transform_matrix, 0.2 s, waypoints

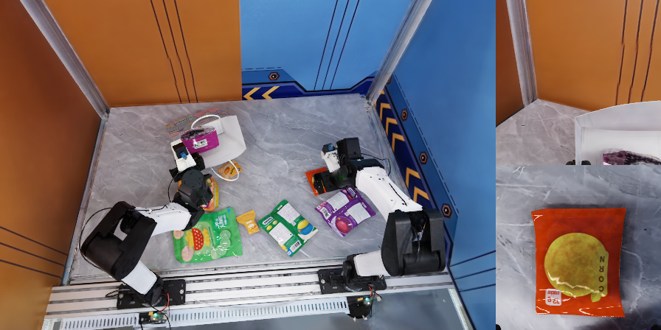R 306 -283 78, 33 8 -94, 22 -98 -1, 91. L 385 207 216, 90 43 5, 43 -90 0, 3. Camera -125 19 954, 51 -3 -86, -7 -100 -1
right matrix: 0.917 0.218 0.335 0.306 0.203 -0.976 0.082 -0.283 0.345 -0.007 -0.939 0.078; gripper: 0.091
left matrix: -0.040 0.431 0.901 0.385 -0.020 -0.902 0.431 0.207 0.999 -0.001 0.045 0.216; gripper: 0.003

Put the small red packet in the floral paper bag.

right matrix: 0.916 0.218 0.338 0.313 0.201 -0.976 0.084 -0.281 0.348 -0.009 -0.937 0.056; gripper: 0.092
left matrix: -0.040 0.433 0.901 0.384 -0.020 -0.902 0.432 0.208 0.999 -0.001 0.045 0.216; gripper: 0.000
